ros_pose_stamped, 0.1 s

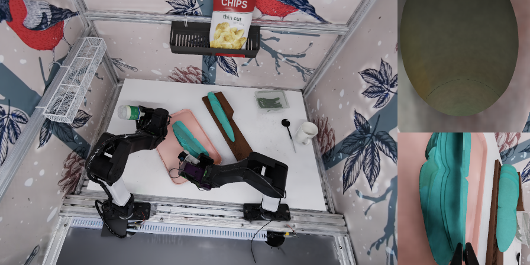R 247 -23 52, 85 -3 -53, 46 -46 76, 2. L 421 281 151, 71 67 -22, -55 35 -76, 62. Camera -151 11 969, 50 -2 -87, 0 -100 2
right_pose: {position: {x: 0.2475, y: -0.0235, z: 0.0522}, orientation: {x: 0.752, y: 0.448, z: 0.407, w: 0.262}}
right_gripper: {position: 0.0019}
left_pose: {position: {x: 0.4210, y: 0.2805, z: 0.1509}, orientation: {x: -0.570, y: 0.532, z: -0.042, w: 0.625}}
left_gripper: {position: 0.0623}

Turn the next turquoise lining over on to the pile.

right_pose: {position: {x: 0.2516, y: -0.0319, z: 0.0504}, orientation: {x: 0.741, y: 0.432, z: 0.415, w: 0.302}}
right_gripper: {position: 0.0011}
left_pose: {position: {x: 0.4198, y: 0.2797, z: 0.1548}, orientation: {x: -0.569, y: 0.536, z: -0.063, w: 0.621}}
left_gripper: {position: 0.0216}
